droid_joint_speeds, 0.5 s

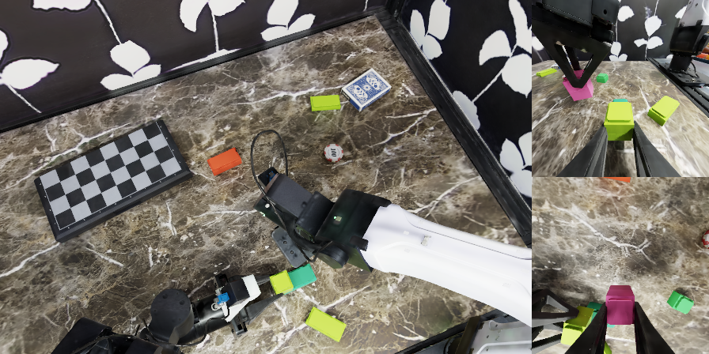R joints 38 93 62 -42 8 20, 289 -115 82, 31 7 -95, 26 -97 2, 31. L joints -40 127 30 83 47 10, 220 -43 43, 4 -99 -16, -100 -4 2, 30. Camera 137 -8 759, 37 -13 -92, -36 -93 -1

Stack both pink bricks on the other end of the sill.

[0.23, -0.26, -0.28, -0.08, 0.19, 0.49, 0.78, 0.00, 0.00, 0.00, 0.00, 0.00, 0.00, 0.76]
